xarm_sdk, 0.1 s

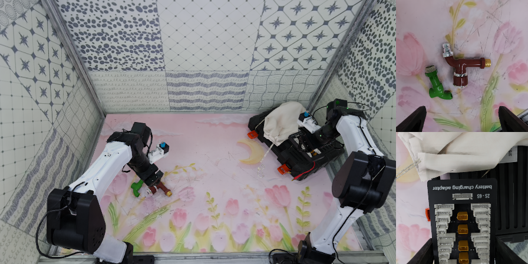R 401 -402 153, 25 11 -96, 38 -93 0, 67. L 284 235 138, 10 -12 -99, -70 -71 1, 86. Camera -126 59 883, 64 -1 -77, -2 -100 0
right.set_servo_cartesian([401.4, -402.2, 152.8, -179.8, -15.9, 22.1])
right.set_gripper_position(654)
left.set_servo_cartesian([284.0, 235.0, 137.8, 179.3, -8.9, -44.6])
left.set_gripper_position(842)

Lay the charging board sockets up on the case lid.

right.set_servo_cartesian([419.7, -425.7, 159.3, -179.4, -17.6, 21.6])
right.set_gripper_position(247)
left.set_servo_cartesian([284.0, 234.9, 137.8, 179.3, -9.0, -44.6])
left.set_gripper_position(850)
